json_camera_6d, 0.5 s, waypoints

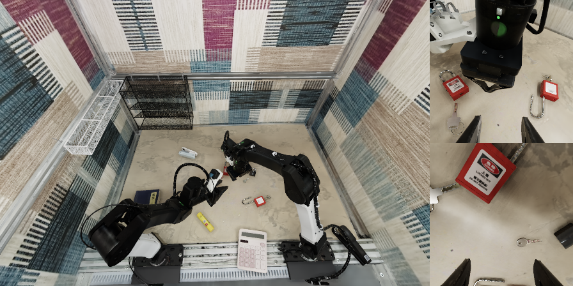R 118 166 917, 4 58 82, 86 -44 26, 61. L 35 192 825, 77 -19 61, 61 52 -60, 40. Camera 884, -2 -63 -77
{"right": {"position": [0.118, 0.166, 0.917], "rotation": [-0.507, -0.691, 0.515, 0.861, -0.436, 0.262], "gripper": 0.061}, "left": {"position": [0.035, 0.192, 0.825], "rotation": [0.201, -0.833, -0.515, 0.610, 0.518, -0.600], "gripper": 0.040}}

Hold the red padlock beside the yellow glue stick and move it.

{"right": {"position": [0.183, 0.193, 0.863], "rotation": [-0.991, -0.129, 0.032, 0.119, -0.753, 0.647], "gripper": 0.062}, "left": {"position": [0.078, 0.233, 0.768], "rotation": [0.315, -0.551, -0.773, 0.237, 0.834, -0.498], "gripper": 0.040}}
